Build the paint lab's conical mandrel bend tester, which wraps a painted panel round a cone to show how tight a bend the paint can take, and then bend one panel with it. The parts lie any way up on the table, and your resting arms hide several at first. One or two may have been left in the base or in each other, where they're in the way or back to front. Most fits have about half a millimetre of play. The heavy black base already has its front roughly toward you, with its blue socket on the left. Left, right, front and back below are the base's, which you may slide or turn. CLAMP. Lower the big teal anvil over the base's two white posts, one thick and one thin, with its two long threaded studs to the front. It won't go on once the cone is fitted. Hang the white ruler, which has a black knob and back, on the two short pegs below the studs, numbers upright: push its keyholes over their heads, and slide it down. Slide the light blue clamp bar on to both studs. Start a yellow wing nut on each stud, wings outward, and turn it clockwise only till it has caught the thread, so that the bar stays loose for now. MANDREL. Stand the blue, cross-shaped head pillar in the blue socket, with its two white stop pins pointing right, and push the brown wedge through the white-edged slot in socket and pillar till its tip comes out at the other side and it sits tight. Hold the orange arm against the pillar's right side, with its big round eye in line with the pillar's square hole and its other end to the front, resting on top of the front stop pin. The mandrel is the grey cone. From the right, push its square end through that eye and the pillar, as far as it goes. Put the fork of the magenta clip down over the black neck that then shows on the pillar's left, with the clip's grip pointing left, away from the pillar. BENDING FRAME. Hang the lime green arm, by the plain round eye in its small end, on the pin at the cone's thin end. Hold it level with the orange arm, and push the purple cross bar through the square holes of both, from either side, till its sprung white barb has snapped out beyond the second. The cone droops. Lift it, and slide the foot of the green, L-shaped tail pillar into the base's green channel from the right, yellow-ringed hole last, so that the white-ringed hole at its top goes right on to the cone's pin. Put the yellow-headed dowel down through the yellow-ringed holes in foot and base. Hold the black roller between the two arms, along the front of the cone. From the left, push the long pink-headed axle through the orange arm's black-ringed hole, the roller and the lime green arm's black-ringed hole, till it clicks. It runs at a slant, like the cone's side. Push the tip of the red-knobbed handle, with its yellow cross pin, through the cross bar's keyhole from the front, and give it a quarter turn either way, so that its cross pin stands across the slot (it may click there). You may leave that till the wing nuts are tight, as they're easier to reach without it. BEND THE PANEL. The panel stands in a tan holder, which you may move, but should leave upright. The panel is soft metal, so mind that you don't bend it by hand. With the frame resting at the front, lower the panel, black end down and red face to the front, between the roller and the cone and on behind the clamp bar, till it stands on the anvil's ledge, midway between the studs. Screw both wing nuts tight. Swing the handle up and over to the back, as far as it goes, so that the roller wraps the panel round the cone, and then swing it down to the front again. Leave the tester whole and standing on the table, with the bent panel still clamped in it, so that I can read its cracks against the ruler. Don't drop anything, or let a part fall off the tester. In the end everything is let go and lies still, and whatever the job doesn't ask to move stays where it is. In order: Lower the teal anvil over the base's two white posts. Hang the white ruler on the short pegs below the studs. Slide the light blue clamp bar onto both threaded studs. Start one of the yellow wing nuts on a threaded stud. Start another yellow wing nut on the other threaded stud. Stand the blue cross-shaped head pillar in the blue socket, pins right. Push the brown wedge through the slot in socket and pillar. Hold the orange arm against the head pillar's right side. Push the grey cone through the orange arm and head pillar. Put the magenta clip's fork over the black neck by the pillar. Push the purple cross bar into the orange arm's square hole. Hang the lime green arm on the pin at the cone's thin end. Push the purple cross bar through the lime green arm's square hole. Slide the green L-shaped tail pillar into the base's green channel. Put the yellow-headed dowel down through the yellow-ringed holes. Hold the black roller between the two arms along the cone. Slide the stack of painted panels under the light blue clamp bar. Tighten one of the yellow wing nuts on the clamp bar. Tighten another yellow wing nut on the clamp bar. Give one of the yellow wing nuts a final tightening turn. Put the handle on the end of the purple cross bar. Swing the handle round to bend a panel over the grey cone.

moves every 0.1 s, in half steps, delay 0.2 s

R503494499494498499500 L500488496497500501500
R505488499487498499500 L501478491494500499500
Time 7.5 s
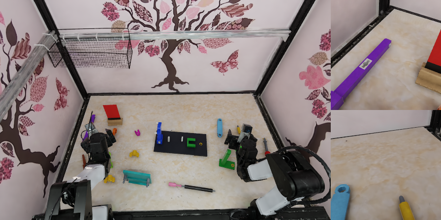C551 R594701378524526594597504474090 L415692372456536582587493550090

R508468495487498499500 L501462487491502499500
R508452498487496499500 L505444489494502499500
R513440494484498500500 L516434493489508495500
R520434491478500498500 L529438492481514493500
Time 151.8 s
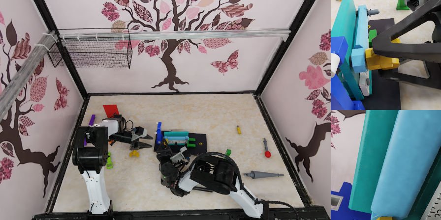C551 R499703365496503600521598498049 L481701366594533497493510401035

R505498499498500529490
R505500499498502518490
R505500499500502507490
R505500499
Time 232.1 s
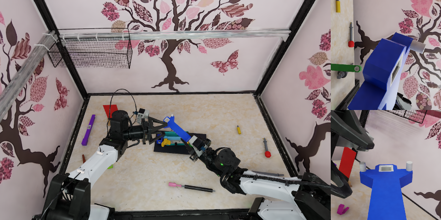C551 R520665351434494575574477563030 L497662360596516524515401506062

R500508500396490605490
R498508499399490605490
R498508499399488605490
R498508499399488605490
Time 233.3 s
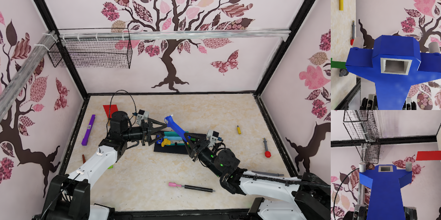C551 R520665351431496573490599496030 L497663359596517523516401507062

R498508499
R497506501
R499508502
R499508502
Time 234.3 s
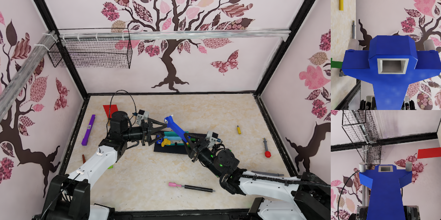C551 R519666351432497573487599492030 L497663359596517523516401507062

hold
hold
hold
hold
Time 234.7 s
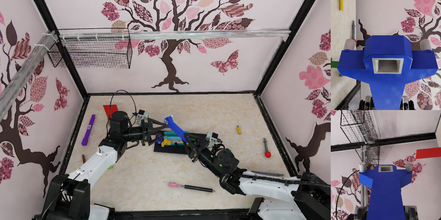C551 R519666351432498573487599491030 L497663359596517523516401507062

L525500513499496497500
L543500522
L550504530499494497500
L551510529
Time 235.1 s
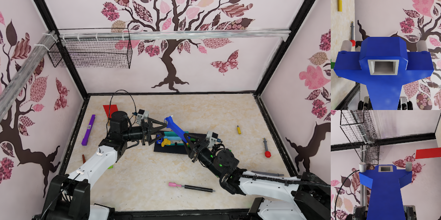C551 R519666350432498573488599492030 L497663360596516524515401506062

L544502527501496498500
L539492524
L536488522505498499500
L531486519
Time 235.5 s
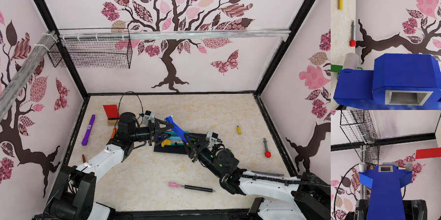C551 R519666350432498573488599492030 L504666361596516523515402509062

L530488516
L528492515
L528494515503498499500
L524492515
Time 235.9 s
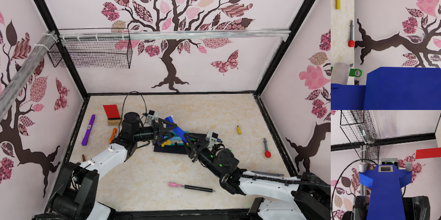C551 R519666350432498573488599492030 L508667361596516522515401508062

L521490515
L518486513
L517484515
L514486516
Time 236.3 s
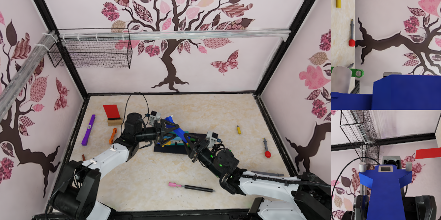C551 R519666350432498573488599492030 L510667361596517522515401508062

L514486516
L512488514
L512488514
L510490511
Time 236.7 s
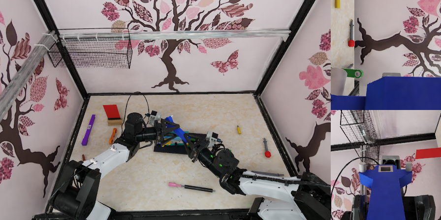C551 R519666350432498573488599492030 L510667361596516522515401508062

L505494508
L502498504
hold
hold
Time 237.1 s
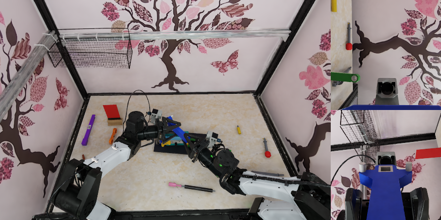C551 R519666350432498573488599492030 L511666363596516523514401507062

L501500498500500500460
L501498498500500500460
L500500500500500500460
L500500500500500500471
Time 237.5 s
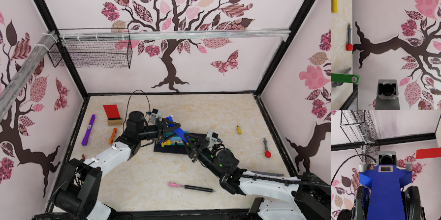C551 R519666351432498573488599492030 L511666363596516524514401507037

L500500500500500500471
L500500500500500500471
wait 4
R500500500500500500514
R502498501500500500511
R502498501500500500510
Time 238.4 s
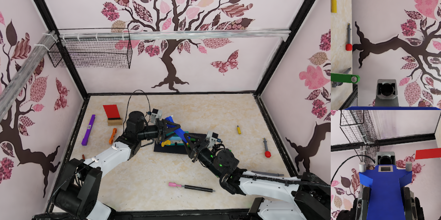C551 R520666351432498573488599491030 L512666363596516524514401507030

R502506501
R501510503
R501510503
R501510503
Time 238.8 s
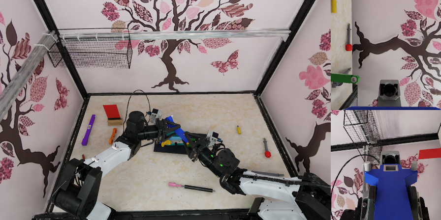C551 R520665351432497573487599492041 L512666363596516524514401507030

R501510503
R500508500
R500508500
R500508500
R500508500
R500508500
R500508500
R500508500
R500508500
R500506500
R500506500
R500504500
hold
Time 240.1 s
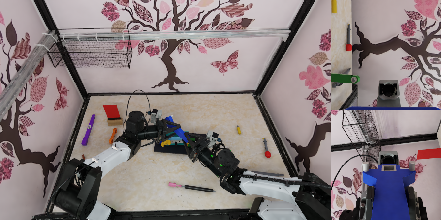C551 R520665351432497573487599492041 L512666363596516524514401507030

hold
R515516483498500496500
R531530468496502491500
R541530459499500483500
R539524456501500479500
R515518479504490467500 L487514502514506508490
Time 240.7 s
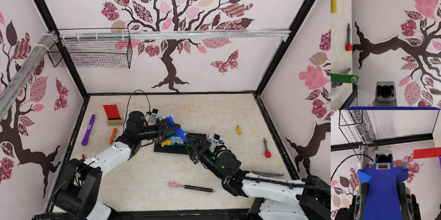C551 R522667348432500573489599491041 L512666363596516524514401507030

R496526495504482455500 L475524503526510516490
R485526517501478444500 L460532504536516522490
R484508526501474444500 L451534508542518523490
R489494526501470444500 L440530510546520524490
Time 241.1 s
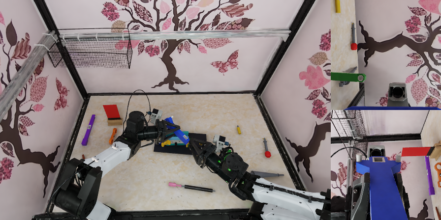C551 R526668345430507571503600493041 L510668363596518522519402500030

R496498521499468443500 L436532508548524525490
R503502518498466442500 L431532514550522526490
R507502516495464443500 L429534517549520527490
R504506521495466447500 L438536514547520526490
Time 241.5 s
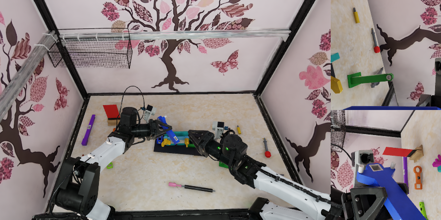C551 R526663353428523565527596496041 L501671367594525521530407477030

R497512524494466449500 L448536513544522524490
R484528526491464453500 L463534508542526523490
R477538526489464456500 L471530506539528521490
R473544526487460459500 L475528503539530521490
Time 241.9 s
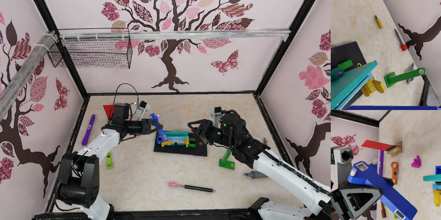C551 R527660360428542555550586500041 L492675372591534523541421453030

R472548523486458461500 L476528502537530520490
R473548521486454466500 L475530499536532517490
R473552517484452469500 L474530496536532517490
R478558513482450472500 L474530493535534516490
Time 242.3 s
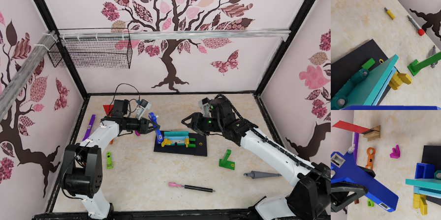C551 R522665368430559540566574506041 L489678376590540519541439433030

R480562509480448476500 L472526492533534515490
R483564513475454483500 L474524493527530514490
R485566517473458486500 L471524494519526511490
R489570519471464489500 L477522491514526508490
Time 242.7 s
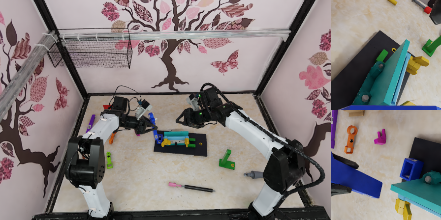C551 R517673375433571521574565516041 L486681378588545513534458416030

R492572516469466493500 L485520491510526506490
R493566503470470496500 L493520484516530505490
R492560490472474497500 L501518479520534503490
R496536476478480498500 L514516481525536501490
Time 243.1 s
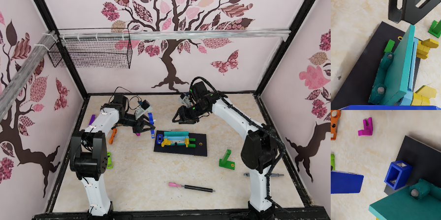C551 R514683384436577503575562522041 L484684380587548508524472407030

R498514473483486501500 L525514485529538502490
R501502472486492503500 L535512484526534500490
R500498477488494504500 L544510482520532498490
R500500481488496504500 L535508481510522499490
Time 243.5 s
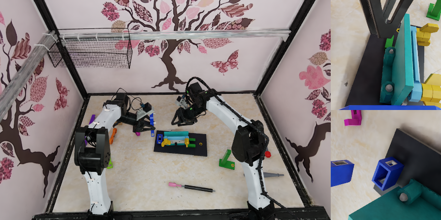C551 R513689385438578494575561525041 L486686381587549502508490401030

R500500481489496503500 L527508483503516499490
R499500486489498503500 L521508485498510499490
R501502491492500502500 L518508485494508499490
R500504496 L512516484489506498490
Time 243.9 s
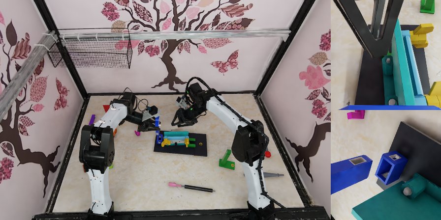C551 R513689383437577490574563524041 L492686380587550498496502400030

R501506498 L507520485489504498490
R502508501 L501522487487502499490
R503506502 L500524484487500499490
R503506502 L502524482487500499490
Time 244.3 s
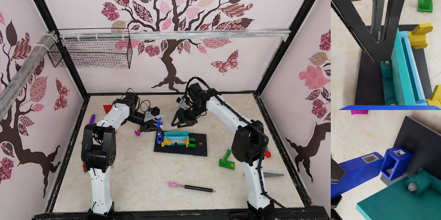C551 R513689382437576488573564523041 L494688380587550496493504400030

L500520481487500499490
L499520478484500500490
L500518477482500498490
L500518474482500498490
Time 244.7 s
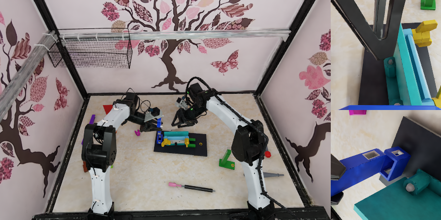C551 R513689382437576488573564523041 L494688381587550497493506400030

L500518474482500498490
L499516478482500498490
L502506485488500497490
L502502489490500496490
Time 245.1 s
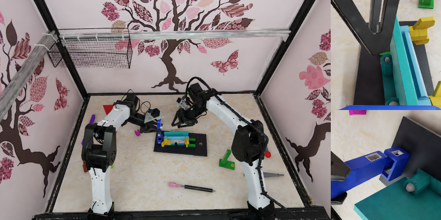C551 R513689382437576488573564523041 L494690380586550496493504400030

L502496492495500497490
L503494495
L502494497
L504494498
